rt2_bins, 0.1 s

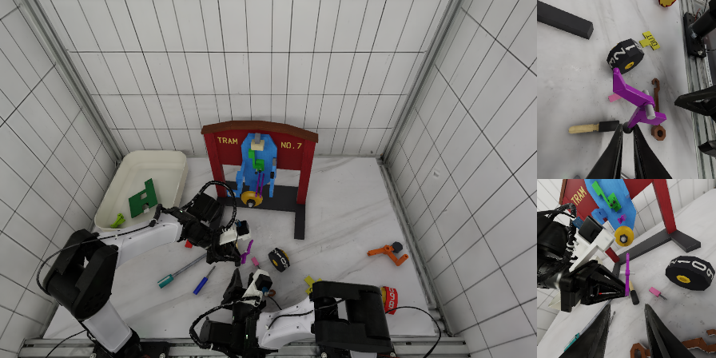R 180 4 105, 98 6 -18, -5 -84 -54, 42. L 250 32 77, -12 -65 -75, -96 -11 24, 13. Camera -120 -62 880, 64 0 -76, 0 -100 0

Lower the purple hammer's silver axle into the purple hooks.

0 130 128 127 128 129 128 140 128 128 128 128 128 128 255
